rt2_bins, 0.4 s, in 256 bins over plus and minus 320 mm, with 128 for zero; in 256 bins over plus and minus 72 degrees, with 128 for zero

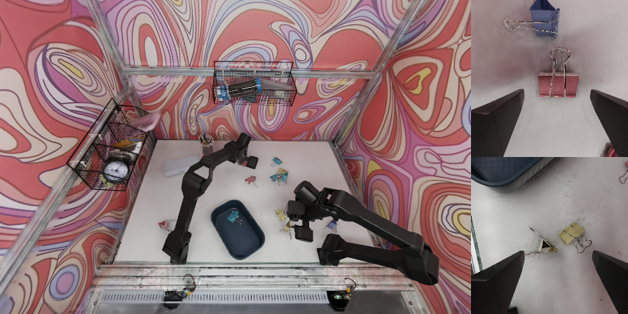R 112 -158 138, 21 30 -93, 97 -17 17, 71. L 470 43 47, 47 -17 -86, -36 -93 -1, 69. Camera -206 81 883, 64 0 -76, 1 -100 1

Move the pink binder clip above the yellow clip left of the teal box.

0 128 128 128 128 128 128 45 133 126 119 128 128 128 47
